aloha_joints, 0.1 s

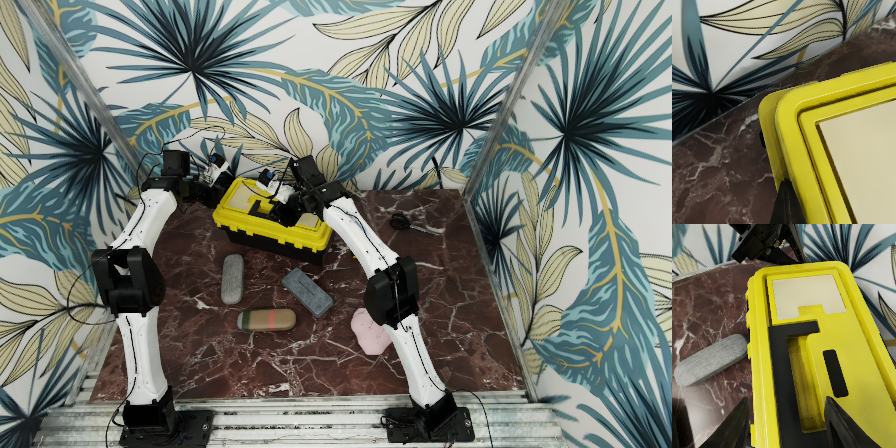R joints 31 136 139 -49 -23 -24, 489 72 223, 33 68 -65, 90 -43 1, 54. L joints 1 133 125 -43 24 26, 599 249 169, 58 -39 -71, -56 -83 -1, 0. Camera -86 -82 925, 60 -1 -80, -1 -100 0
[0.024, 2.326, 2.189, -0.742, 0.418, 0.460, 0.00, 0.546, 2.375, 2.432, -0.854, -0.409, -0.419, 0.57]

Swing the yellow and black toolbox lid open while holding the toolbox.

[0.022, 2.322, 2.185, -0.752, 0.423, 0.458, 0.00, 0.553, 2.394, 2.466, -0.888, -0.428, -0.428, 0.56]
